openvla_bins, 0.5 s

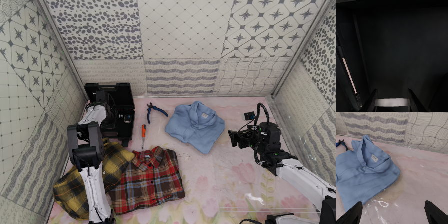R 318 81 868, -22 -33 92, 96 -21 16, 91. L -297 53 1063, -2 26 96, 1 97 -26, 43. Camera 893, -1 -64 -77

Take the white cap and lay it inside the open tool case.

128 128 128 128 128 128 250 128 132 131 124 129 127 105
